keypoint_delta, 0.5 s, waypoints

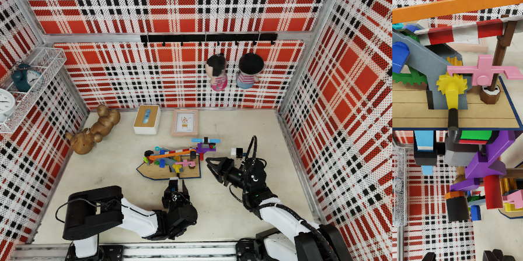R 48 688 409, -81 15 57, 15 99 -5, 37. L -79 778 370, -3 16 99, 100 -4 3, 40. Camera 879, 0 77 64, 100 1 0

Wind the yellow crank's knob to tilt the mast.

R501496501496510497500518489 L490490495497505501488500498
